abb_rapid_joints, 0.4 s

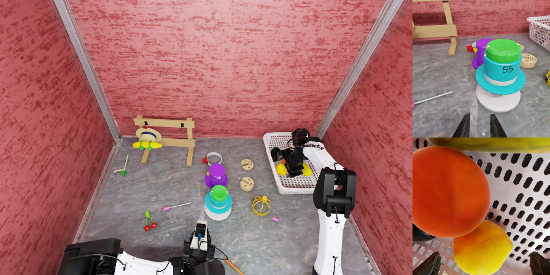R joints -4 135 116 -59 -7 66, 509 -323 54, 22 9 -97, -91 -34 -24, 83. L joints -83 79 23 13 -71 -41, 186 75 130, 97 -13 -22, -14 -99 -1, 17. Camera -97 72 888, 69 0 -72, 1 -100 2
T_ROB_R: MoveAbsJ [-4.5,134.9,116.2,-59.0,-7.1,66.0], vmax, fine, tool0;
T_ROB_R: g_MoveTo 83.4;
T_ROB_L: MoveAbsJ [-83.4,78.6,22.8,13.2,-71.3,-40.6], vmax, fine, tool0;
T_ROB_L: g_MoveTo 17.0;

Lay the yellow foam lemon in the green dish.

T_ROB_R: MoveAbsJ [-4.2,136.7,114.9,-55.6,-7.1,66.1], vmax, fine, tool0;
T_ROB_R: g_MoveTo 83.1;
T_ROB_L: g_MoveTo 16.4;
